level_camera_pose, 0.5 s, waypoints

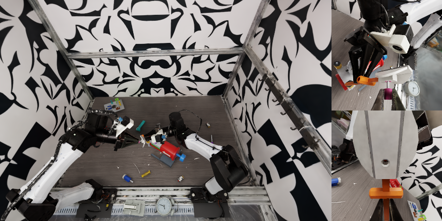R -118 668 359, -97 11 -20, -22 -64 73, 7. L -151 611 310, 89 45 4, 20 -31 -93, 10. Camera 921, -2 78 62, 100 2 0
R471667340403511480478436573007 L462653327589545504520469407010

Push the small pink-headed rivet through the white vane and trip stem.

R471667340403511481478435573000 L463653328590544504519469407000
